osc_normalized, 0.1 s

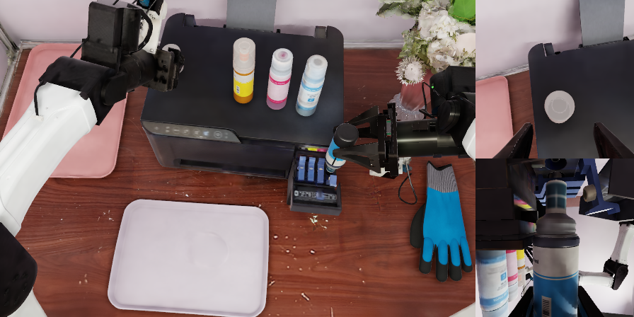R 334 -177 229, 14 92 -35, -99 17 3, 36. L 505 132 247, 74 -26 -62, -33 -95 0, 60. Camera -4 1 830, 46 -1 -89, -1 -100 0

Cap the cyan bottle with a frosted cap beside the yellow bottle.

[-0.002, 0.001, -0.006, -0.002, 0.000, 0.006, 0.59, 0.000, 0.000, 0.000, 0.000, 0.000, 0.000, -0.27]
